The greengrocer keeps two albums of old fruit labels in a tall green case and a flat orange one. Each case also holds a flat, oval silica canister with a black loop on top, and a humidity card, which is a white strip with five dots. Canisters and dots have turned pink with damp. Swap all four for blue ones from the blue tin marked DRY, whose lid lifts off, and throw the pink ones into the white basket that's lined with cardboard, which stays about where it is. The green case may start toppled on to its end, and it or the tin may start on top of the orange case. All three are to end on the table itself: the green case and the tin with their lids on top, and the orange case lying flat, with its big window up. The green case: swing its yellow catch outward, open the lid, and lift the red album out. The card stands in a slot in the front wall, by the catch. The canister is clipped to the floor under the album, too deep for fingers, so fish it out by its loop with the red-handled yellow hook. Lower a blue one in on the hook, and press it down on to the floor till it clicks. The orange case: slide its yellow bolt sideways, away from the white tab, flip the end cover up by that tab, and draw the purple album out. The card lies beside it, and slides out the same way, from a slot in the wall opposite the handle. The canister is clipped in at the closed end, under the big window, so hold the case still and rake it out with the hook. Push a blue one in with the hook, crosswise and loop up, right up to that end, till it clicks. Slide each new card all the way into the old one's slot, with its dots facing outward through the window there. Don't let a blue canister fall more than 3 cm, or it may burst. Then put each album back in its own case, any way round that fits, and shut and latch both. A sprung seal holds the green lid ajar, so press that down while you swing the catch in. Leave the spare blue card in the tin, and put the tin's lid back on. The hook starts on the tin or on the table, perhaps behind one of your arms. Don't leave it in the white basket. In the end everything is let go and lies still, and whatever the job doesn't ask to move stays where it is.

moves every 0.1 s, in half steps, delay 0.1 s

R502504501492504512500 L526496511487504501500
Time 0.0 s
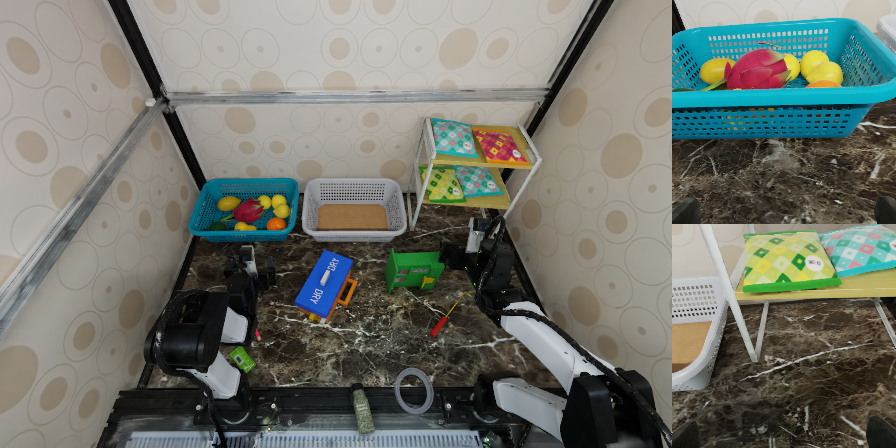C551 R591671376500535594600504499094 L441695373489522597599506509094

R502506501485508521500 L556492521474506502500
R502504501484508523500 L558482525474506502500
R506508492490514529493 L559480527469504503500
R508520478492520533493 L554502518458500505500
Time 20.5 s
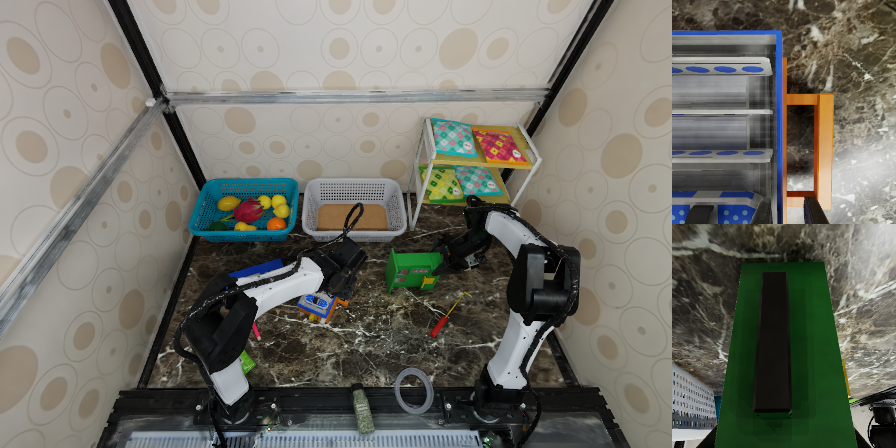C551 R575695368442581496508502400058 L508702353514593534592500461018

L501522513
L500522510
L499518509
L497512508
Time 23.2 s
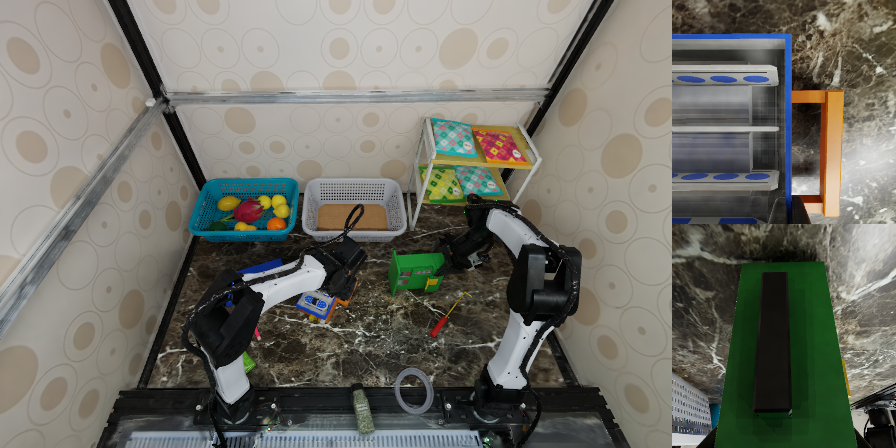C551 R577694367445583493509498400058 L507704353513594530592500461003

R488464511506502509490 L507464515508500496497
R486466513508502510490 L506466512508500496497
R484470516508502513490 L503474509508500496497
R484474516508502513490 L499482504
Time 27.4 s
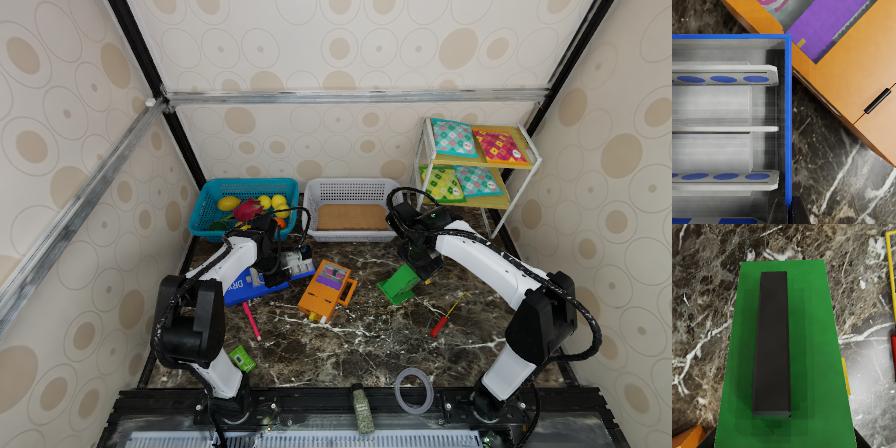C551 R561681358520594527562509422058 L468701358531594514536502407003

R549500566557496425490 L512498496497502493497
R551508567556496422490 L507496500
R500500500500500500490 L500500500500500500497
R500500500500500500490 L500500500
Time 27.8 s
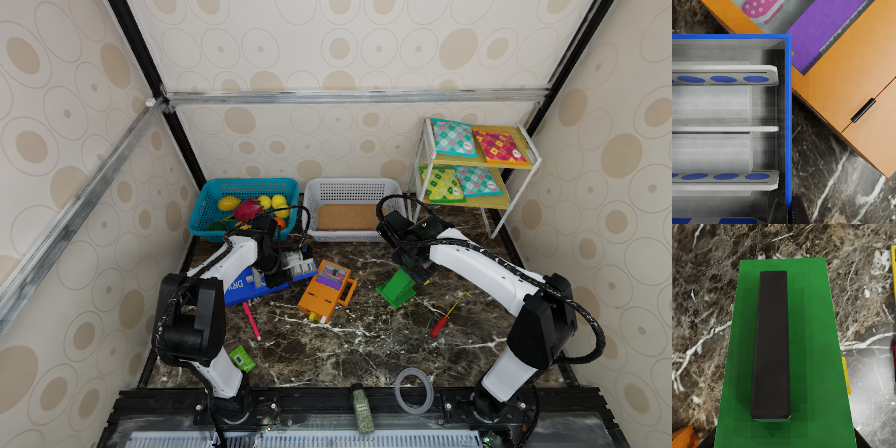C551 R559682357524591534568509427058 L470701358535593512535499406003

R507486507
R511488515505504493490
R516492523509504487490
R519492528514504483490
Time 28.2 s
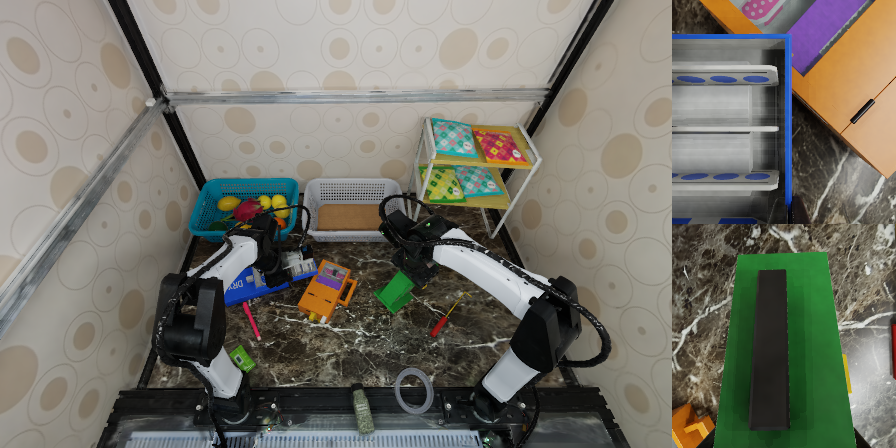C551 R557682354516595527567510427058 L470701358535593512535499406003

R522492532515504481490
R523492533516504480490
R523492533516504480490
R523492533516504480490
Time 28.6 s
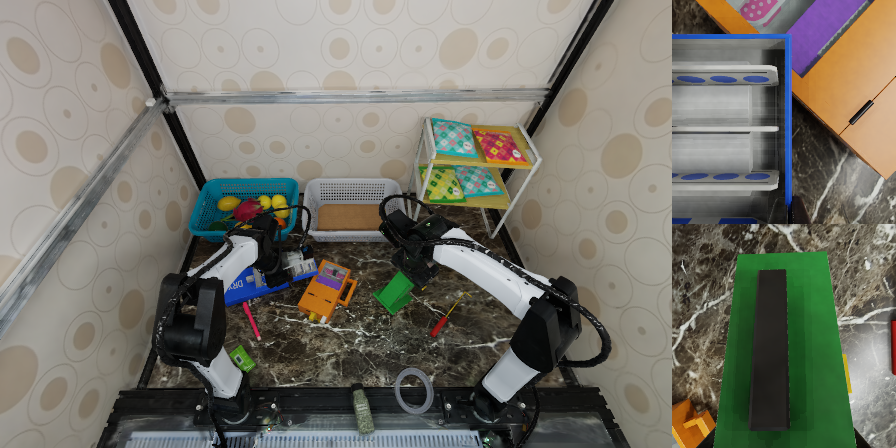C551 R557682353516595527567510427058 L470701358535593512535499406003

R523492533516504480490
R523492533516504480490
R524492531517504483490
R524492529517504483490
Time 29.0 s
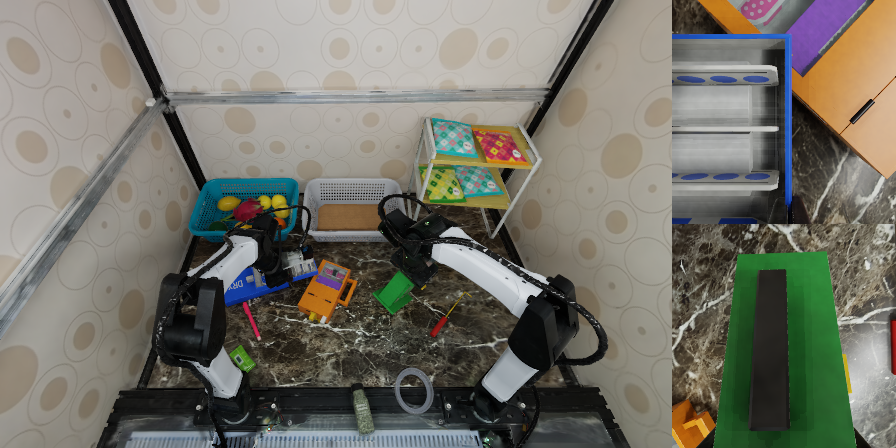C551 R556682354516595526567509426058 L470701358534593512535499406003

R524492529517504483490
R522492525516502484490
R521492519514502487490
R517492514511502491490
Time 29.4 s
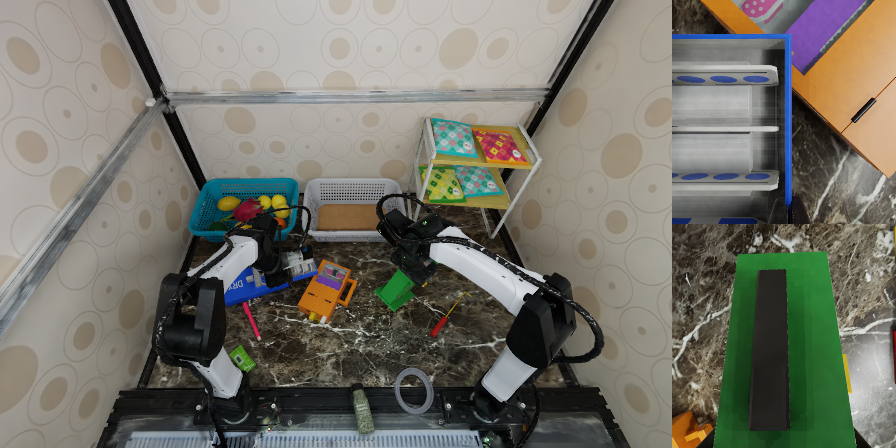C551 R557682356520594529567509426058 L470701358534593512535499406003

R514492507507500493490
R512494501505500493490
R509496497
R508498496
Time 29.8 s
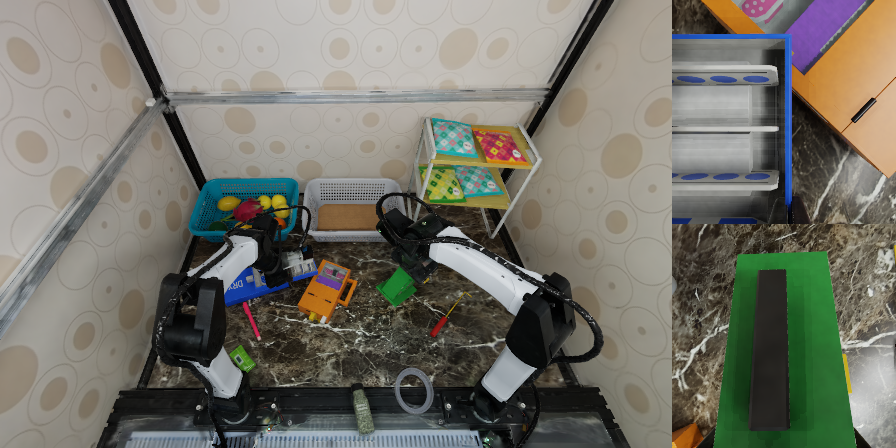C551 R559681358523592533567510426058 L470701358534593512535499406003

R505498496
R502496497
R499494497
R501494498
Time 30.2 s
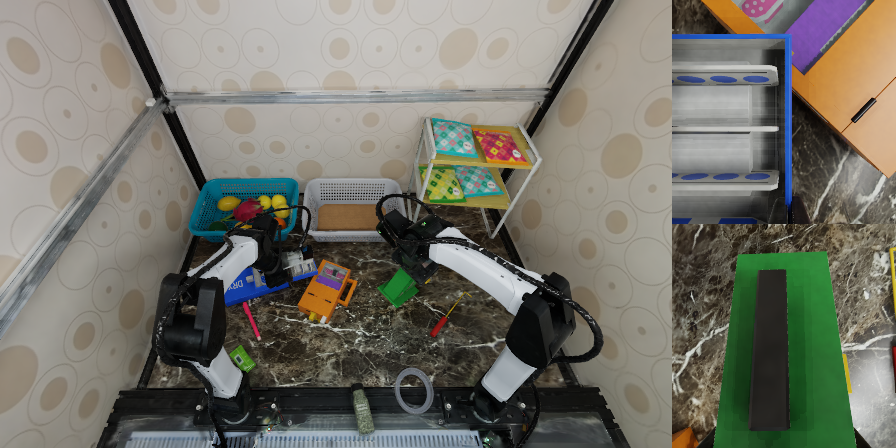C551 R559682358524591533567509426057 L470701358534593512535499406003

R501494498
R501494498
R501494498
R501494498
R501496498
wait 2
